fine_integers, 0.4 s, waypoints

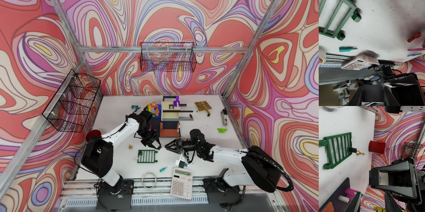R 177 4 145, 4 96 -27, -7 27 96, 31. L 192 65 140, -31 -58 -76, 68 -68 25, 27. Camera -123 65 890, 64 -2 -77, -2 -100 1
17698,363,14477,-547,24410,18550,3115,19159,6498,13955,24160,8771,-7103,2695

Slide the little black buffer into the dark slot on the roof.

17555,3692,13698,-293,24964,18388,3184,19174,6520,13917,24174,8776,-7087,0
